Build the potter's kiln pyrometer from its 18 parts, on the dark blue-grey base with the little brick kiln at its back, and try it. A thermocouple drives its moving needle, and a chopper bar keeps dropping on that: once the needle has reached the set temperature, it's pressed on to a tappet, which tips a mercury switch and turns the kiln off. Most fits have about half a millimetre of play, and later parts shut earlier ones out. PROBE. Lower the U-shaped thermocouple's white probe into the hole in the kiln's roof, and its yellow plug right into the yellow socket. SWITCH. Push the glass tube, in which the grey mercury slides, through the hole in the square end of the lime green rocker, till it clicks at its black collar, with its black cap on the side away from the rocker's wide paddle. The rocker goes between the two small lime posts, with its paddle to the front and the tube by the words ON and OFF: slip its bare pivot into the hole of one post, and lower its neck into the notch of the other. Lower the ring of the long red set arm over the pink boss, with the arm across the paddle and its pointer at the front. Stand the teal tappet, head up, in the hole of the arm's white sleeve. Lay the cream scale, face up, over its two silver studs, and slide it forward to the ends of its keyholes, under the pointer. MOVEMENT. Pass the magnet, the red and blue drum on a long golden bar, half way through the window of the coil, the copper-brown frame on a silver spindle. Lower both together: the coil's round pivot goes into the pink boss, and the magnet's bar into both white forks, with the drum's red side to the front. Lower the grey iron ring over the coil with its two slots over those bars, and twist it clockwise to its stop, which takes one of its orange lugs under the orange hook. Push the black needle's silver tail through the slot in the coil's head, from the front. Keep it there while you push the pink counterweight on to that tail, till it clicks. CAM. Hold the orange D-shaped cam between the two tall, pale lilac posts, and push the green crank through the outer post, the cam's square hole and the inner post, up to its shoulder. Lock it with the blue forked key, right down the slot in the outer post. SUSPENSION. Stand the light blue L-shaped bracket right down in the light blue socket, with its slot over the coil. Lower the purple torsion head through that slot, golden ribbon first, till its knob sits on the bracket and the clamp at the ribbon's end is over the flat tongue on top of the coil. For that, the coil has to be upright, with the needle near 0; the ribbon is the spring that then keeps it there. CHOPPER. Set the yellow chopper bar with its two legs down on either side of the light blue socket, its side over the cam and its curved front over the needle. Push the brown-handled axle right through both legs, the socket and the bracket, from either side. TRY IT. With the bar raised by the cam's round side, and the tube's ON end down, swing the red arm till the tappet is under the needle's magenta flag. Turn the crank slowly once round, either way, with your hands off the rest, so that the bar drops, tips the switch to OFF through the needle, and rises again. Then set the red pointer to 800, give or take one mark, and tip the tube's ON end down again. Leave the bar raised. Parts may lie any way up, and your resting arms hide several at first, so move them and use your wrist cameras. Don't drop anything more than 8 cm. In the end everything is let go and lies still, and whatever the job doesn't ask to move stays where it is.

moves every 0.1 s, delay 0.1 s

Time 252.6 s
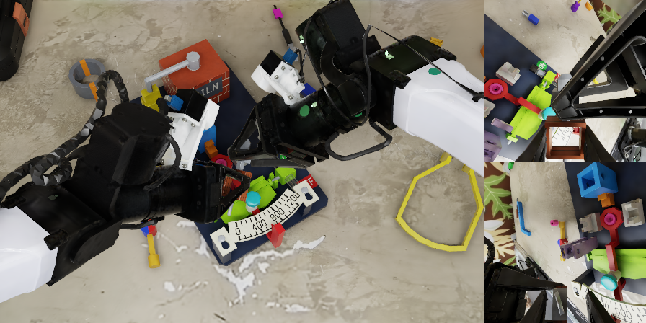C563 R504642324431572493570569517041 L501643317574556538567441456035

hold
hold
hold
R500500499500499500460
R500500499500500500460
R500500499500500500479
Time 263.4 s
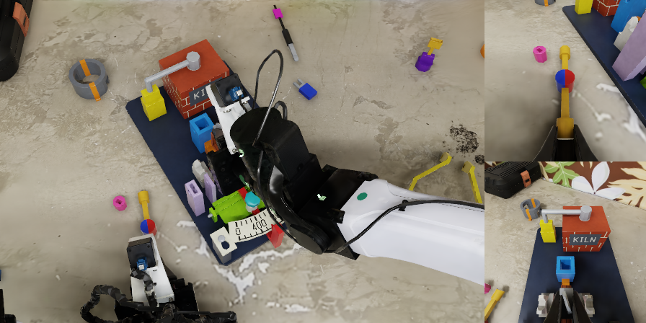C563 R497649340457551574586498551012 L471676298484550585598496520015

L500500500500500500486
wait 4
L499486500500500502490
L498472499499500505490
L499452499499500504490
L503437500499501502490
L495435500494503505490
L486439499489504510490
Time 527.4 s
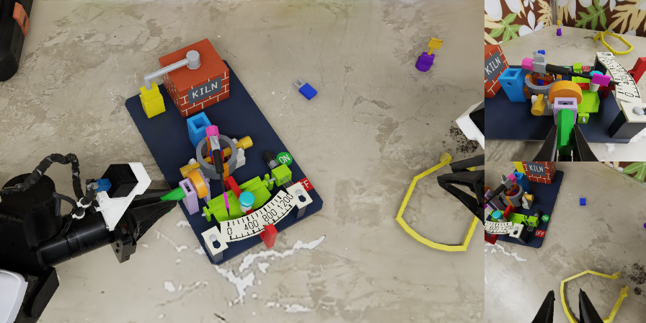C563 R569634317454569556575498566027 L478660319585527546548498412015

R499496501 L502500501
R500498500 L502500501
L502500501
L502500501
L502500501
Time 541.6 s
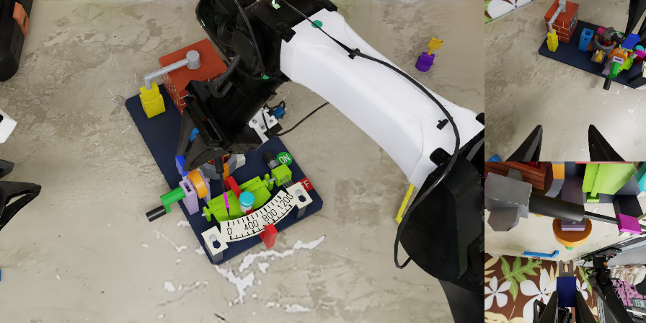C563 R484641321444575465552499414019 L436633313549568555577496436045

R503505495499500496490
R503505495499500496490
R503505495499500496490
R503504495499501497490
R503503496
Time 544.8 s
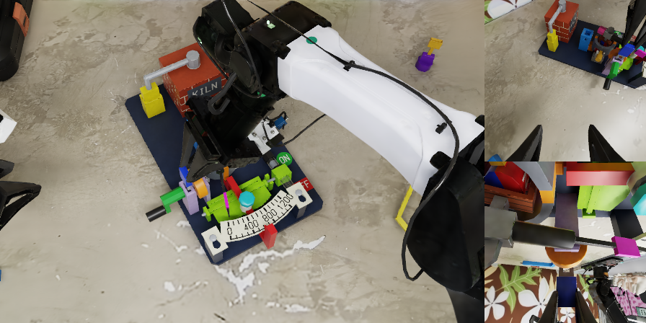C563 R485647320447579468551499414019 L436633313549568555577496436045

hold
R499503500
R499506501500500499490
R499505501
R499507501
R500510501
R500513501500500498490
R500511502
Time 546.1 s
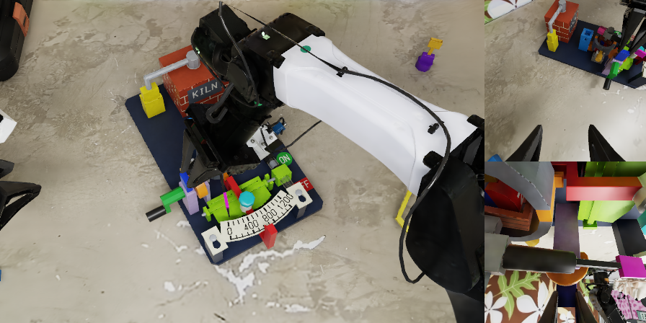C563 R485651319449580469551499414019 L436633313549568555577496436045

R500503500
R500503501
R500503500
R500503500
R500503500
R500503500
R500503500
R500503500
R500503501
R500505500
R500506500
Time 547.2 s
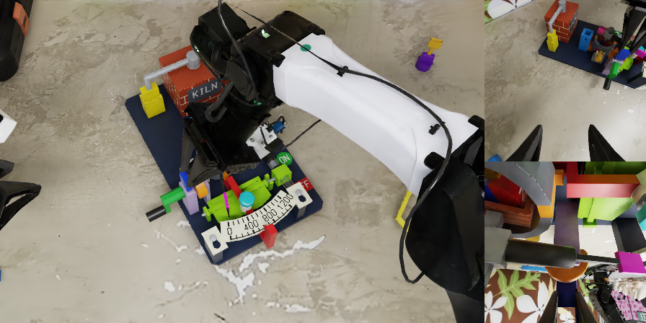C563 R485650319449580469551500414019 L436633313549568555577496436045

R500508500
R500507500
R500505500
R500503500
hold
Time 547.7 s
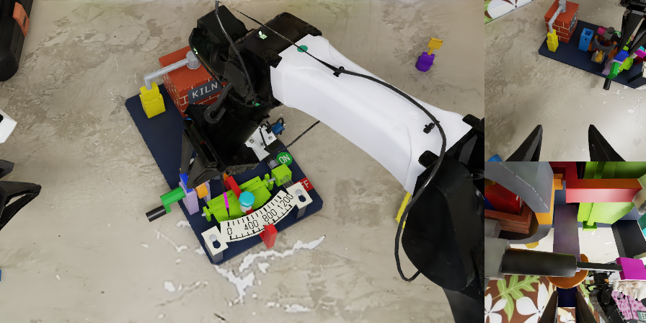C563 R484651319450580469551498414019 L436633313549568555577496436045

hold
hold
R501500499500500501531 L490505504494495501488
R502500499500500500531 L481510509489490502488
R510489503502498501526 L474516511484485502493
R518476508504496502500 L469520510481482503500
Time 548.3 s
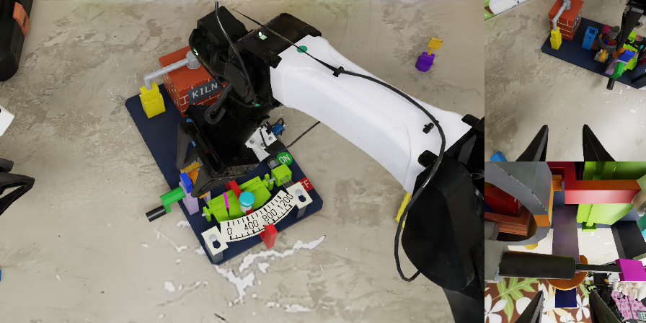C563 R485651319450580468551498414048 L434634315546571554579494439034

R517475509505496502500 L476517504484486502500
R517475512511491504500 L474517504484485503500
R517482511516487505500 L472519503483484503500
R517484510521483505500 L466523503480481504500
R516483511524481506500 L464525501478479504500
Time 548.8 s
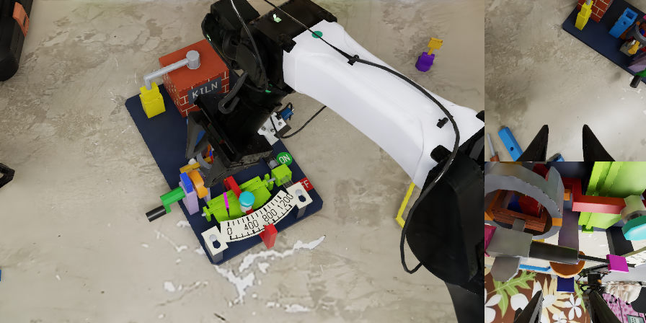C563 R489648322451582469558504419049 L424639319534582547589488456034

R516480513527480506500 L463526498477478505500
R514479515529479507500 L462526496477478505500
R514480516529479506500 L461526494477479506500
R514482517529478505500 L461527492476479507500
R513483516528479504500 L462528490476479507500
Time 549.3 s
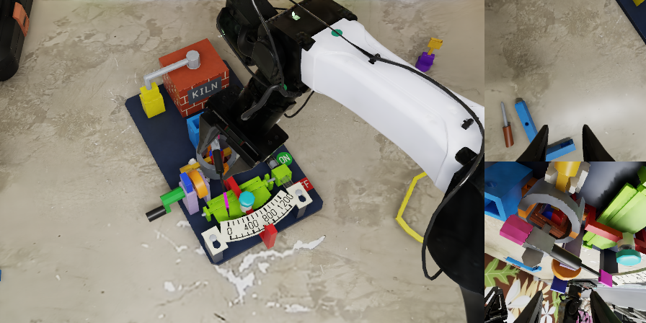C563 R495648325454586478574524438049 L411647321520593532597485482034

R513484515527479504500 L462528488476479508500
R514483514527479503500 L461530486477479508500
R514481514528479503500 L460530486477480509500
R514479516528478502500 L471532486482485507500
R514479516528478502500 L481533487487491504500
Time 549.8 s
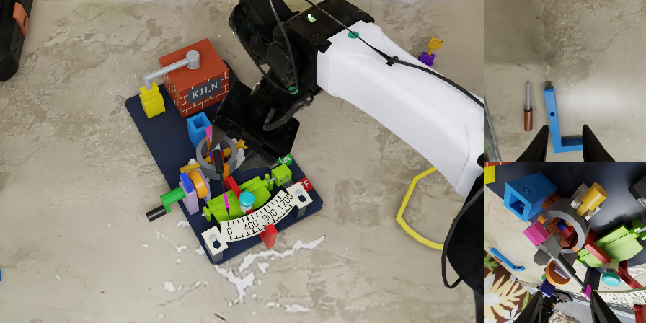C563 R500649328457589487586536465049 L397657321507599512599493508034

R514479517528478501500 L491523488491495502500
R516480515527479501500 L495517489493497501500
R515480515527479500500 L498513488494497500500
R515479515527478500500 L499512488494498500500
R515479516528478499500 L500512487494498499500
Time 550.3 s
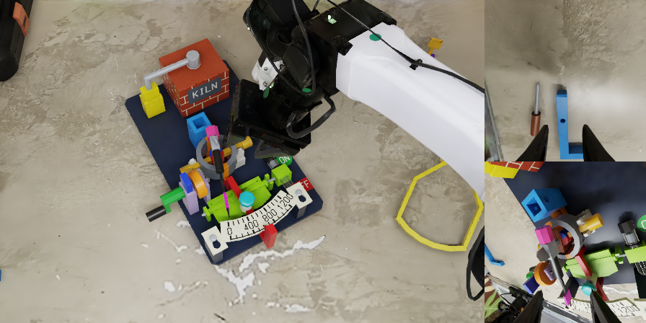C563 R505648331460591497591540496049 L394661321503600508599496512034

R515479516528478499500 L500511487494498499500
R515479516527478498500 L500510488494498499500
R515478516527478497500 L500507492496499499500
R515479516527478497500 L501503494497499499500
R516479515527478496500 L501501496
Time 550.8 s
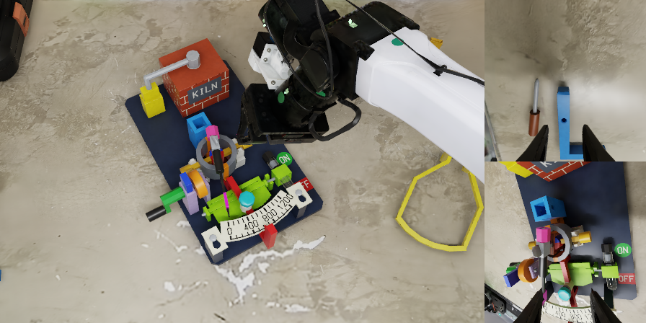C563 R510647335463592508590534529049 L394663318503600504599496514034

R515479515527479495500 L501500498
R515478516527479495500
R515478515526479494500
R516477515526479494500
R516477515526479493500
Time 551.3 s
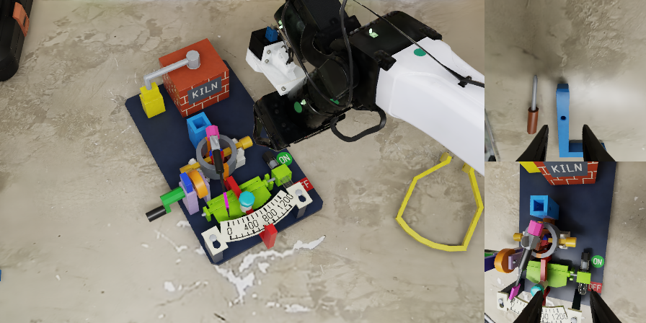C563 R516646338466592519581518556049 L394663317504600502599496514034

R516477515526479493500
R516478515525479492500
R516478515525479491500
R516478514525479490500
R516478513525479490500
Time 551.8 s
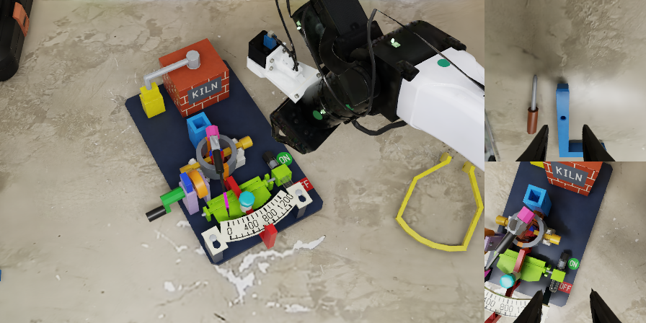C563 R521644340470591529566498575049 L394664317504600502599496514034

R517477513524480490500
R517476514524480489500
R517477514524480488500
R517477513523480488500
R517478511523481487500
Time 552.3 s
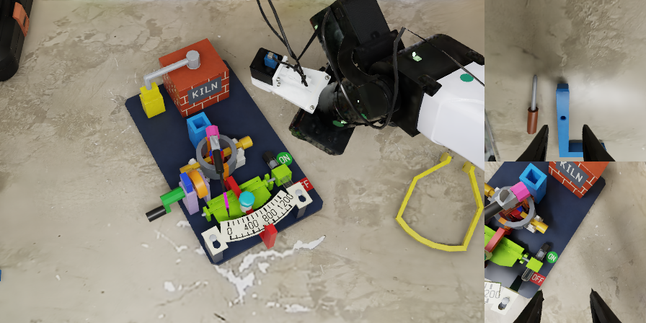C563 R527642343475588540541472587049 L394664317504600502599496514034

R517477512523481486500
R517478511522481486500
R518477512522482485500
R519478511521482485500
R519478510521482484500
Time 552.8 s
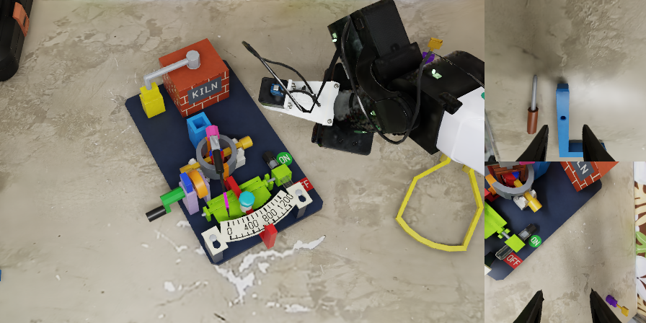C563 R533640344480584550513452587049 L394664317504600502599496514034

R518478510521482483500
R518478510521483483500
R519479510520483482500
R519479510520484482500
R519480510520485482500
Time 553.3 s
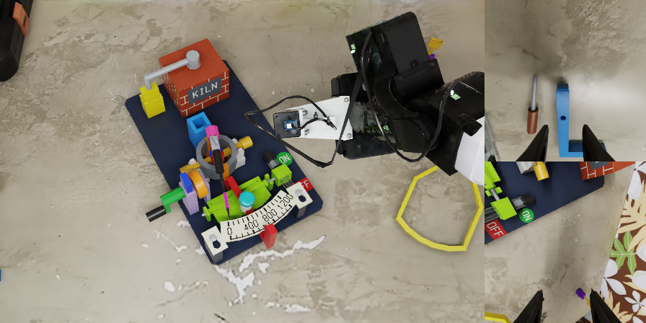C563 R538639345485580558483440578049 L394664317504600502599496514034

R518481509519486483500
R513487508515490488500
R509490507512494494500
R505493506510497498500
R503493505508499500500
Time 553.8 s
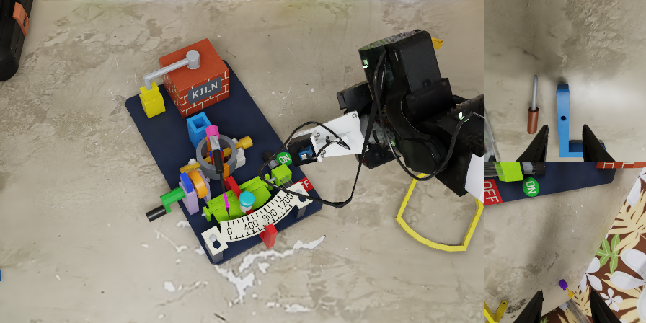C563 R542640345489576564461437568049 L394663317504600502599496514034

R503491506508500502500
R502489506508500502500
R502492505507500502500
R502493504507500502500
R502491505507501502500
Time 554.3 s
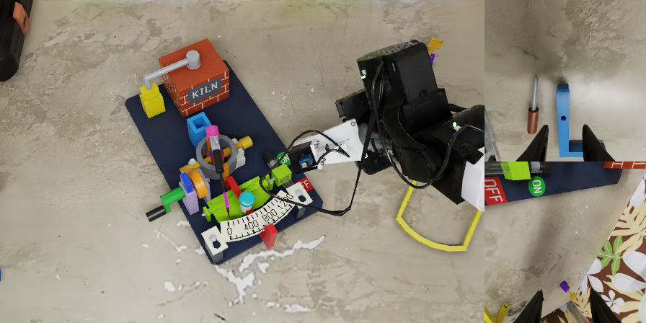C563 R542643345489576564460437567049 L394663317504600502599496514034

R502488505507501502500
R501485506507501502500
R501486506507500503500
R501486506507500503500
R501486506507500503500
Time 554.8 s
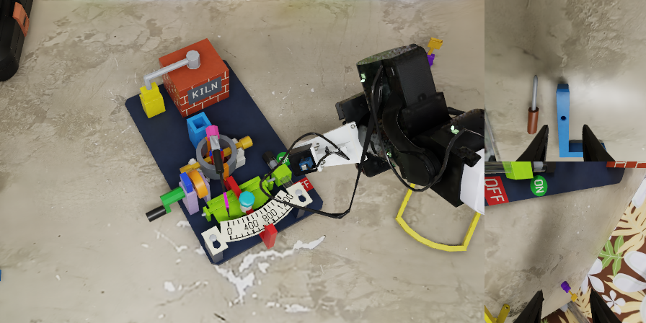C563 R543644345489576565460437567049 L394663317504600502599496514034

R501487505506500502500
R501489503504500501500
R501494502
hold
hold
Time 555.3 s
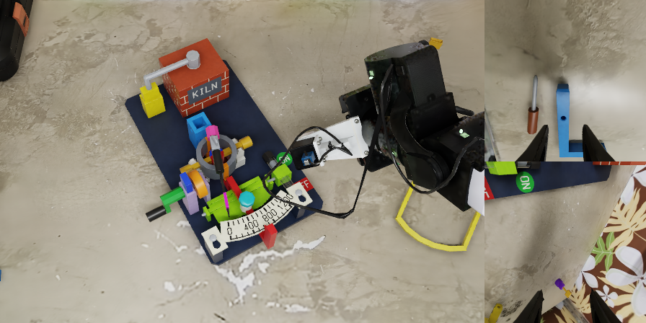C563 R543640346488572569462433563049 L394663317504600502599496514034

hold
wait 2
L498509500
L496518501499499500500
L496518500
L498522497
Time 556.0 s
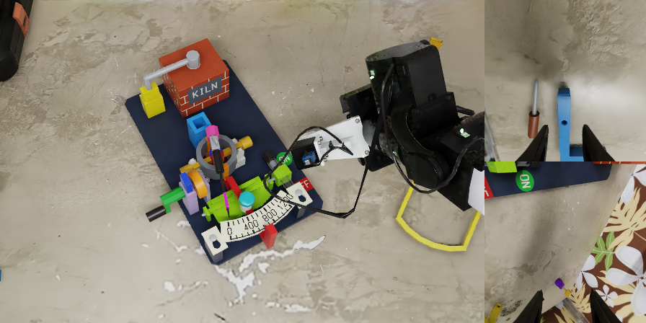C563 R543640346488572569462433563049 L393665319504600503599496514034

L499521495
L500521495
L499519496
L499514496
L500512494
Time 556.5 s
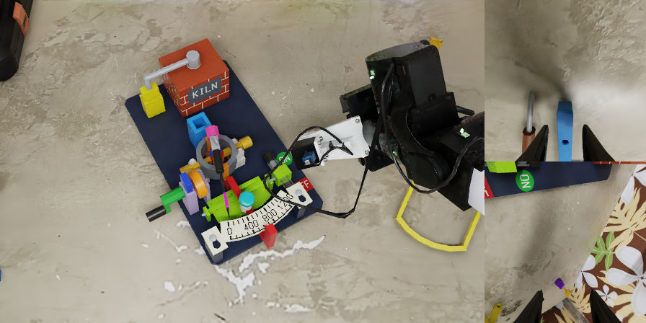C563 R543640346488572569462433563049 L393671319504600502599496515034

L501513492
L502514490497499499500
L502514490497499499500
L501513491497499499500
L502511490
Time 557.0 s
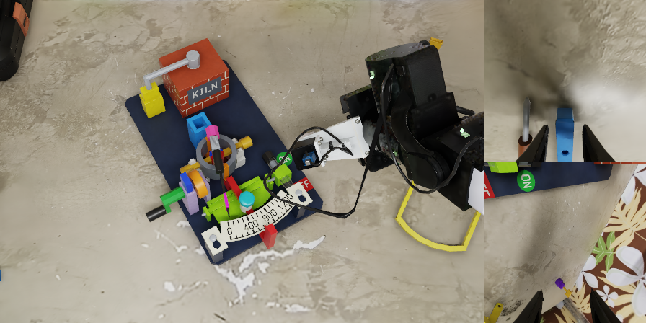C563 R543641346488572568462433564049 L393674319504600502599496515034

L501508491
L501506492
L501506492
L501506492
L501506492
L501505493
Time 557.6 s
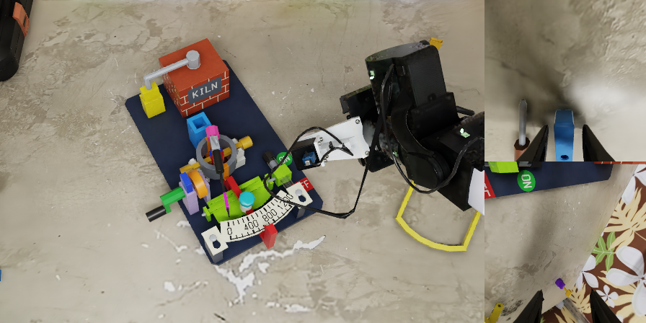C563 R543641346488572568462433564049 L394675318504600502599495515034

L500503496
L500502497
L500502497
L500502497
L500496497
L501490498499500501500
L501493497
L501497496
L501499497
L500500497
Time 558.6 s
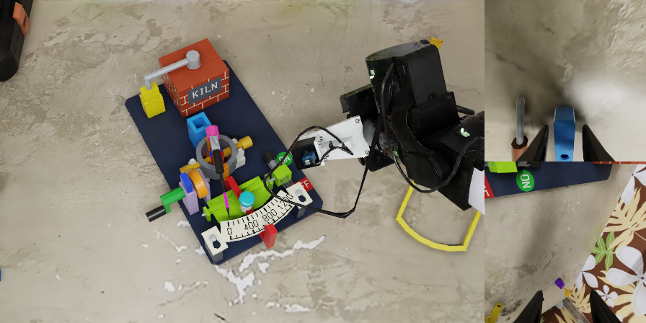C563 R543640346488572569462433563049 L394676316505600500599495516034

L500501496499500501500
L500501496
L500501496
L500501496
L500501496
L500501496
L500501496
L500501496
L500501496
L500500498499500500466
L500500500500500500466
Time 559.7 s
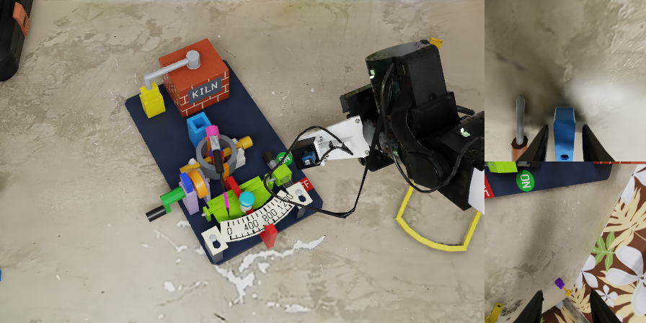C563 R543640346488572569462433563049 L393676316504600500599496516024

L502500500500500499486
L502500500500500499485
L502500500500500499485
hold
R501483497498501499500 L505484499499501498490
R503466494496501498500 L509467499499502496490
R494459495497500497500 L520461506501503493490
R487465493498499496500 L529458518505503491490
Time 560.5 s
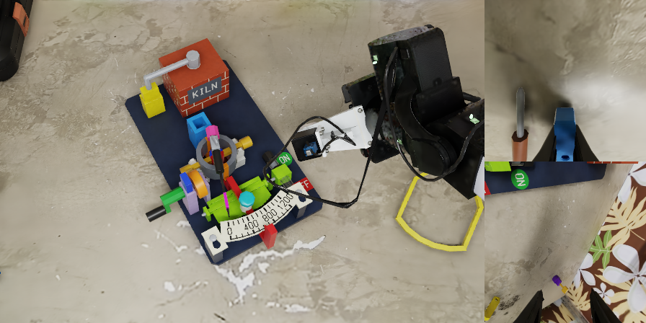C563 R543633347488572569462433564049 L394674315505600498599495516016

R482478489498498494500 L538461524508504488490
R485493489496498494500 L537468520507504489490
R484492491498498494500 L539472520507504488490
R480486492501498494500 L542474521507504487490
R472479492504496494500 L548473525508505486490
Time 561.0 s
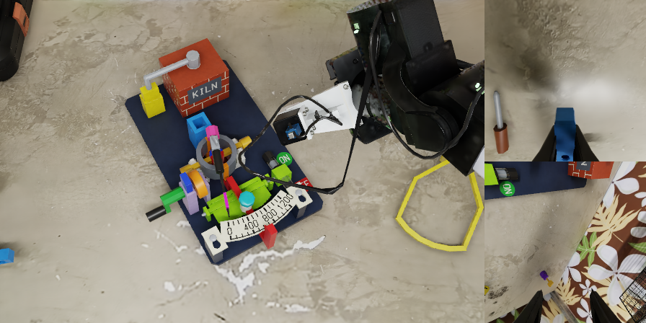C563 R535622346488571569456434561049 L404666321516599501598484512016

R480484494504498496500 L538477521507504489490
R481486492504498495500 L538479518506504488490
R479487490503498494500 L540480517505504488490
R469482488504496494500 L546478519506505486490
R465480486505495495500 L553477519505506485490
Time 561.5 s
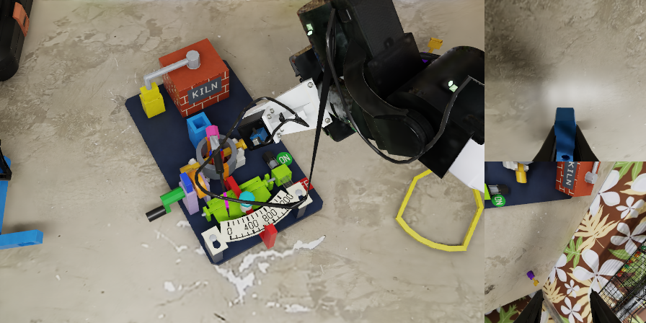C563 R523614343486567573449432553049 L416662328527596506596473506016

R469482485506496495500 L555477517504506484490
R471483484506496495500 L555477515503506483490
R483490489504498495500 L541481511503504486490
R482489488504499496500 L541481508502505486490
R480488485505498496500 L545479507502505486490
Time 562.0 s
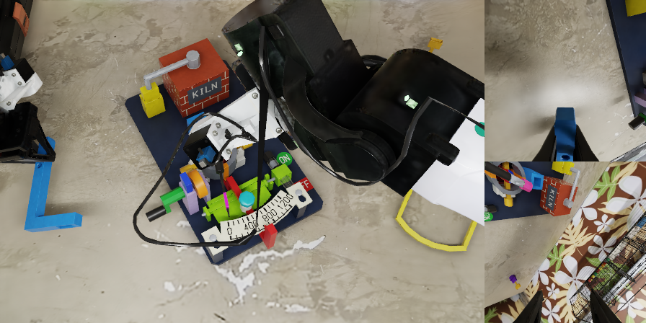C563 R508606337482563576442431543049 L432658333540591507592460498016

R472484480506496496500 L552476509502506484490
R479489485504497497500 L544478507502506487490
R482489485505498497500 L543477505501506486490
R481490483506499497500 L545477503500506485490
R474487478507497496500 L551474502500506483490
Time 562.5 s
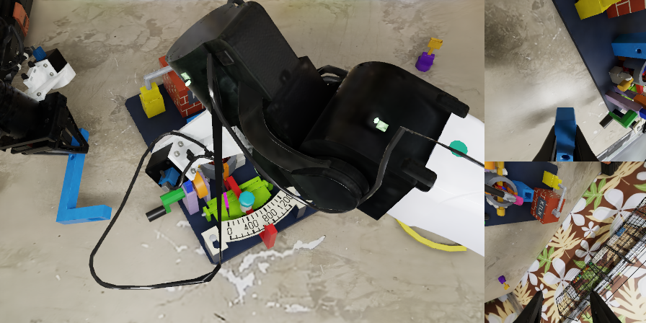C563 R499600331478559578439430536049 L444655334550587505587451493016

R479490482505498497500 L543477501500506486490
R481490483505498498500 L543476499500506486490
R482491481506499498500 L543475498499506486490
R476489476507497498500 L548473497499507485490
R480492480506498499500 L540476497499506487490
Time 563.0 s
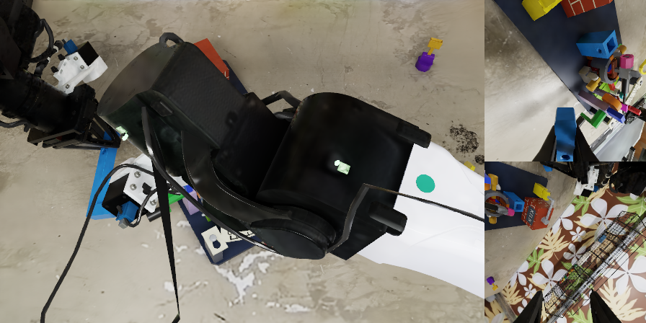C563 R489596323474554580435429527049 L457651335560580501580441489016

R481494481506498500500 L533480498500505489490
R480494480507499501500 L526483498500504491490
R473491475508498502500 L526484499500504492490
R475491479507498503500 L523484500501504492490
R477497480506498504500 L519484501502504493490
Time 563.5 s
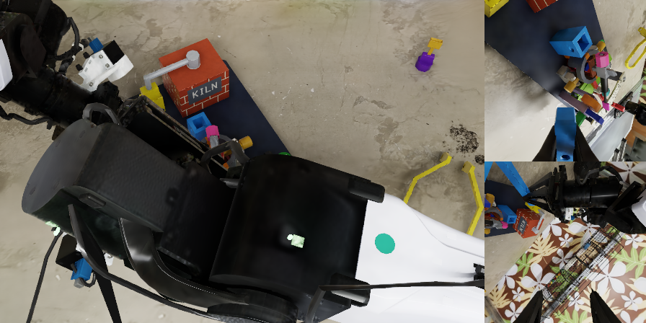C563 R477593310467548581433428516049 L467649333565576496575435486016

R478502480506499504500 L514485502502503493490
R473507475507498504500 L512486502502502494490
R476511478506498502500 L512486502502502494490
R479524482504499502500 L512486502502502494490
R483530487504500502500 L510488502502502495490
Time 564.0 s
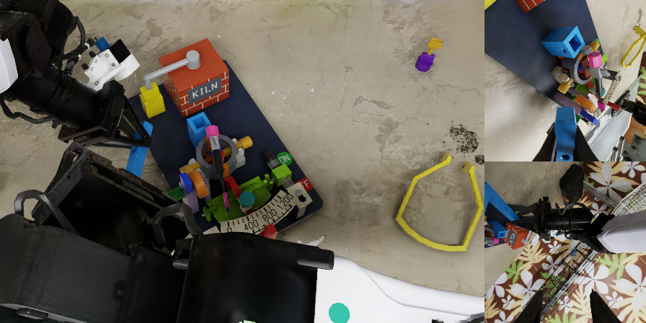C563 R469593301461542582435424508049 L469648333567574495573433486016

R482535485504500503500 L507492500501502497490
R485539486503499504500 L504496499
R490541491502500505500 L501499499
R496540497502501505500
R501536500502501505500
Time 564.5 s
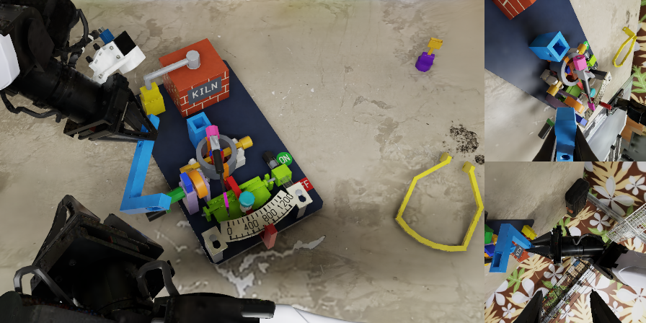C563 R464611295459542581433426505049 L471645334570571495570431483016

R503533501502501506500
R506533501502501506500
R508530503502501506500
R509525503502500506500
R508518503502500506500
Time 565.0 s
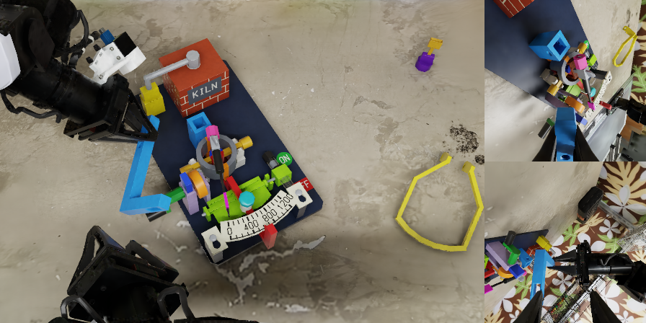C563 R466630295459542581433426504049 L471645334570571495570430483016

R507512503501499506500
R505503503501500506500
R504501506501500504500
R504500507
R505503508501500501500
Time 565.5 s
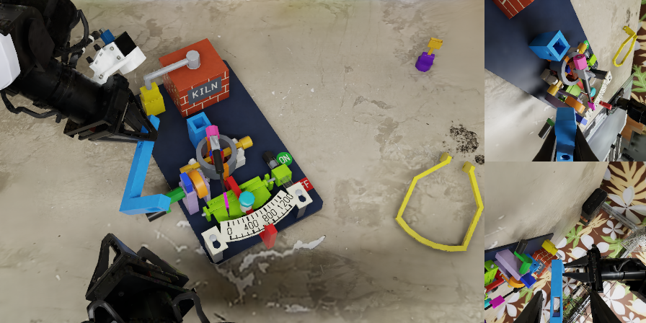C563 R467636295458541581434425504049 L471645334570571495570431483016

R506506507501500499500
R505507505
R505509505501500498500
R506511505
R505511505
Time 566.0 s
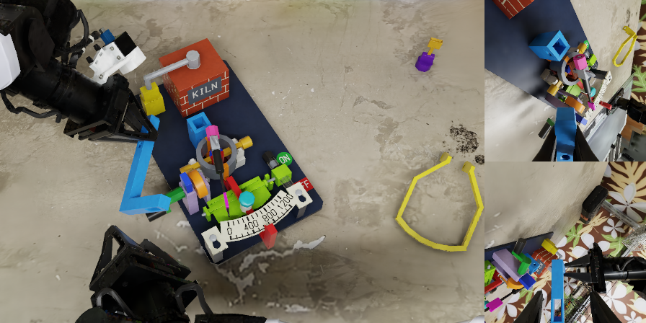C563 R468637298458540582435424504049 L471645334570571495570431483016

R505511503
R504510501
R503510500
R504510500500500497500
R504510500500500497500
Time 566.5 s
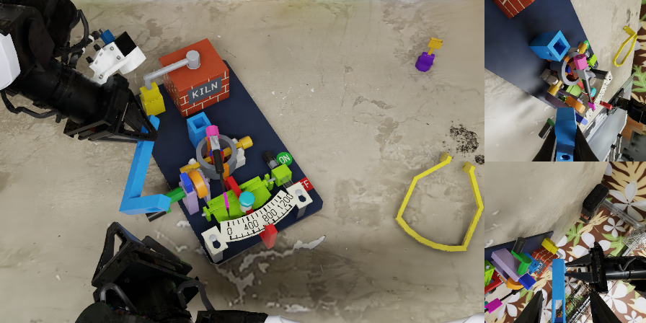C563 R468637299459540582435424504049 L471645334570572495570431483016

R503509500
R502506501
R501502501
hold
hold
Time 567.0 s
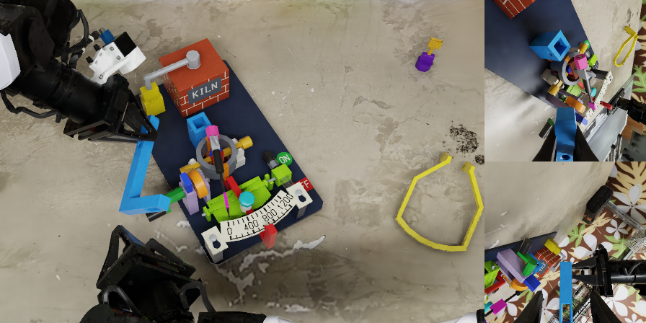C563 R469640299460541582433426504049 L471645334569572495570431483016

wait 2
R496499509501499501500
R491498519502498502500
R488501525502499502500
R486503523
R484501517501498502500
R485493510501498504500
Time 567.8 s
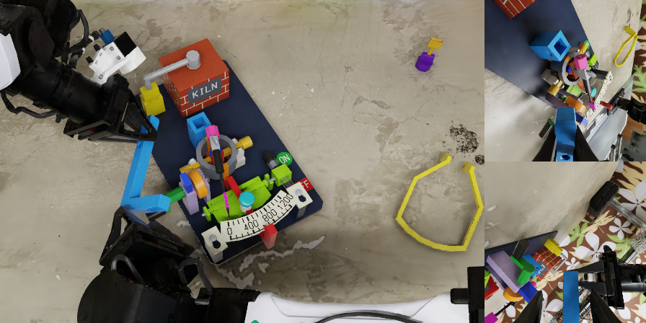C563 R468643307461541583432427504049 L471645334569572495570431483016

R486490508501498505500
R488491508500499504500
R489494509500500503500
R491495509
R494497505
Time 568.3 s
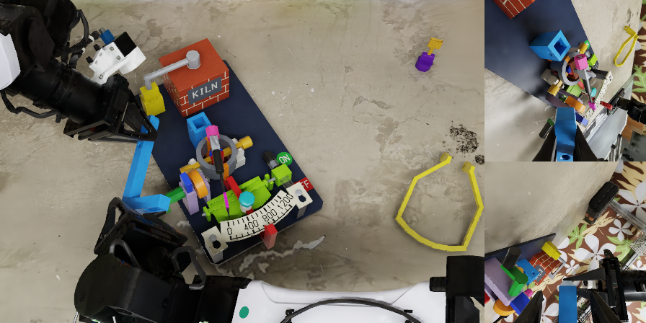C563 R466644310460540582433426504049 L471645334569572495570431483016

R495498502500500501500
R497500500
R497500500
R497499500
R497499499
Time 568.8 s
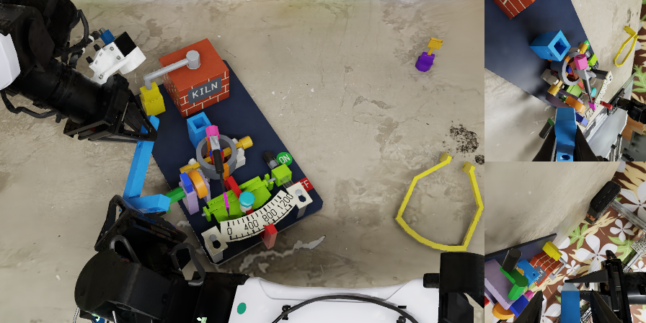C563 R466645311461540583433426504049 L471645334569572495570431483016

R497500499
R497499499
R498499500
R498497500
R498497500
